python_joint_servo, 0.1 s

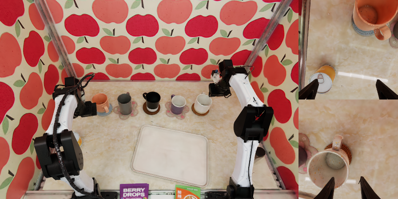R joints -1 128 126 -70 -2 -5, 504 -305 142, 29 3 -96, 8 -100 0, 44. L joints 13 94 83 -62 1 3, 352 384 157, 28 5 -96, 18 -98 0, 92. Camera -129 82 879, 63 -2 -78, -1 -100 2
right.servo_j([-0.020, 2.243, 2.191, -1.216, -0.039, -0.088])
right.gripper.move(0.044)
left.servo_j([0.235, 1.648, 1.451, -1.085, 0.018, 0.048])
left.gripper.move(0.092)

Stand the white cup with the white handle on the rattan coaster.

right.servo_j([-0.079, 1.922, 1.822, -1.192, -0.044, -0.129])
right.gripper.move(0.074)
